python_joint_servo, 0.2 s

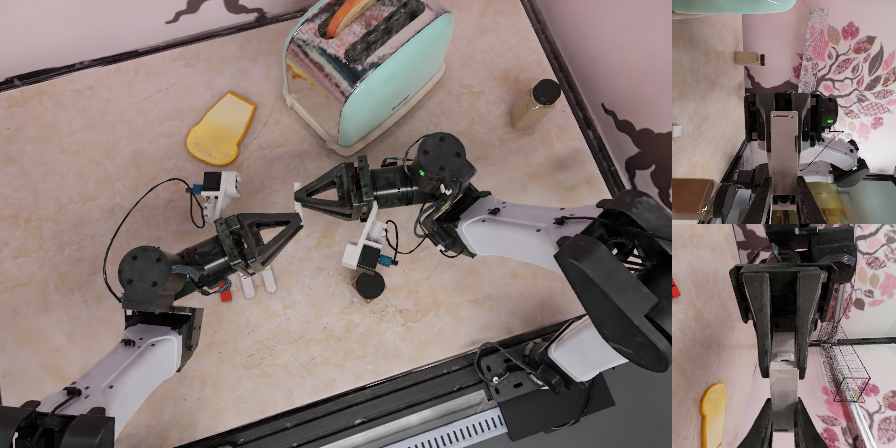R joints 23 107 42 62 -57 -89, 334 -11 178, 18 98 -2, 6 1 100, 16. L joints -23 105 36 70 59 -95, 304 18 180, 14 -99 0, 5 1 100, 16. Camera 164 7 750, 21 -8 -97, -30 -95 1
right.servo_j([0.406, 1.866, 0.740, 1.080, -0.989, -1.553])
right.gripper.move(0.016)
left.servo_j([-0.400, 1.828, 0.634, 1.214, 1.033, -1.650])
left.gripper.move(0.016)

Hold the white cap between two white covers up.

right.servo_j([0.412, 1.892, 0.742, 1.093, -1.035, -1.548])
right.gripper.move(0.000)
left.servo_j([-0.400, 1.844, 0.633, 1.227, 0.990, -1.649])
left.gripper.move(0.001)
